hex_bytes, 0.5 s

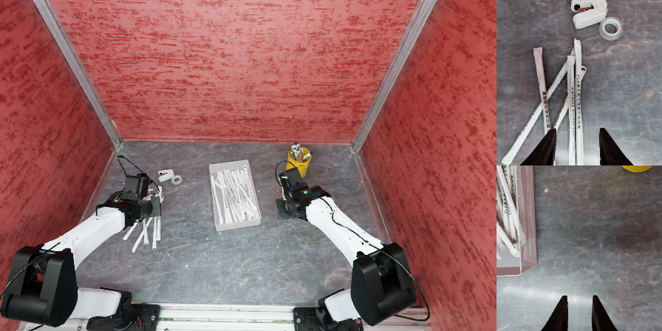R 145 770 433, -4 91 41, 99 -3 16, 20. L -333 803 459, -6 84 54, 99 -2 15, 40. Camera 894, 1 78 63, 100 -1 0

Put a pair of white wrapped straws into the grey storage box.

74A8D678E8078467F3C367FC8047FD7FD8047FF8E1
